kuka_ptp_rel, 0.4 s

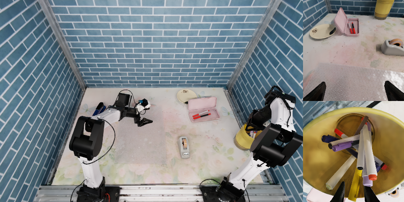R joints -34 106 98 -83 -7 87, 292 -477 156, 5 11 -99, -85 52 1, 29. L joints -15 109 69 -9 55 42, 393 59 128, 16 -89 -44, -98 -18 1, 93. Camera -131 50 887, 64 0 -77, 0 -100 0

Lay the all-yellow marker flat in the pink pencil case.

R: PTP_REL {A1 -0.24, A2 0.00, A3 0.04, A4 -0.01, A5 0.01, A6 -0.21}
R: GRIP(29.1)
L: GRIP(93.4)
